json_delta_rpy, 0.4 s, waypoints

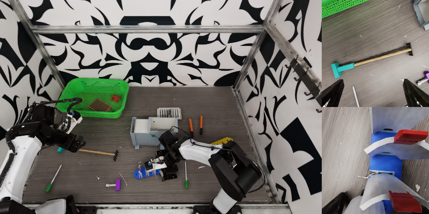R 188 -68 16, -11 40 -91, 95 31 2, 89. L 265 305 174, 38 -18 -91, -43 -90 0, 88. Camera -108 -57 884, 62 -1 -79, -1 -100 1

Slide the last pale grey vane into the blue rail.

{"right": {"position": {"x": -0.6, "y": -0.6, "z": -0.4}, "rotation": {"roll": 0.0, "pitch": 0.1, "yaw": -0.4}, "grip": 0.31}, "left": {"position": {"x": -0.3, "y": -0.1, "z": -0.2}, "rotation": {"roll": 0.0, "pitch": 0.1, "yaw": 0.0}}}
